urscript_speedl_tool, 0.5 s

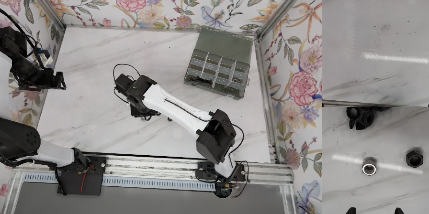R -65 686 197, -4 100 -1, 99 4 13, 38. L -424 594 272, 0 100 -1, 100 0 5, 95. Camera 792, 0 95 31, 100 0 0

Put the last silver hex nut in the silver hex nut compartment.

speedl(in_tool([-0.008, -0.012, 0.018, -0.02, -0.02, -0.03]), a=5) # right
rq_move(149) # right
speedl(in_tool([0.000, 0.000, 0.000, 0.00, 0.00, 0.00]), a=5) # left
rq_move(0) # left
